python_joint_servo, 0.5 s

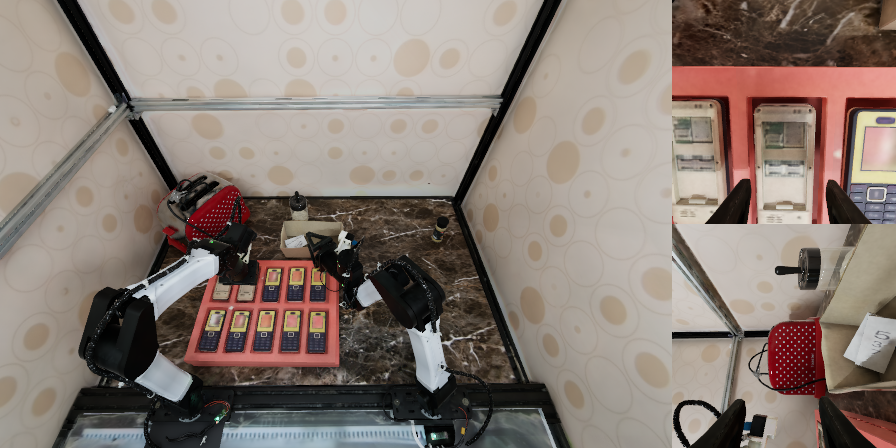R joints 36 119 50 70 -5 90, 426 14 139, 77 64 0, -1 0 -100, 56. L joints -18 92 64 -46 -6 -18, 324 211 88, 28 1 -96, -1 -100 -1, 52. Camera -129 -55 885, 64 -1 -77, -1 -100 0
right.servo_j([0.623, 2.084, 0.870, 1.216, -0.082, 1.572])
right.gripper.move(0.056)
left.servo_j([-0.323, 1.607, 1.114, -0.811, -0.098, -0.315])
left.gripper.move(0.052)

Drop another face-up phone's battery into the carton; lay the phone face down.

right.servo_j([0.623, 2.085, 0.870, 1.218, -0.082, 1.572])
left.servo_j([-0.480, 1.637, 1.178, -0.842, -0.132, -0.466])
left.gripper.move(0.061)
